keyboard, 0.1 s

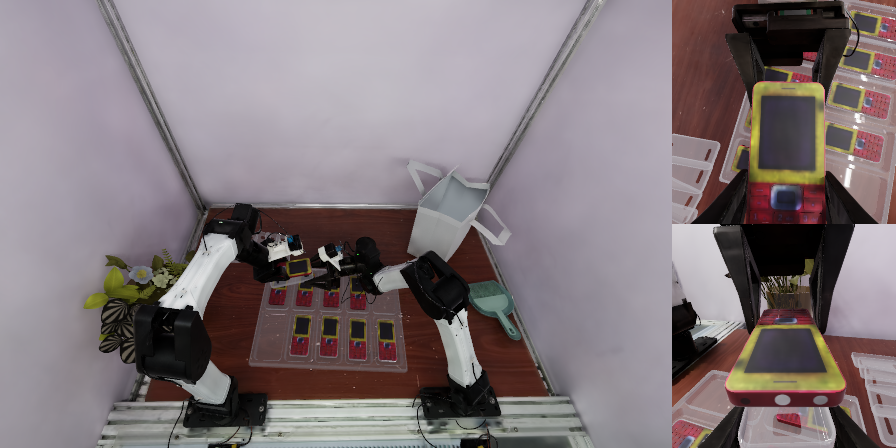R -62 753 447, -98 1 -22, -22 2 98, 55. L -125 707 433, 56 82 14, 21 2 -98, 52. Camera 903, 2 76 65, 100 -3 0

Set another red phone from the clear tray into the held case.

R> x41 L> f3 x41
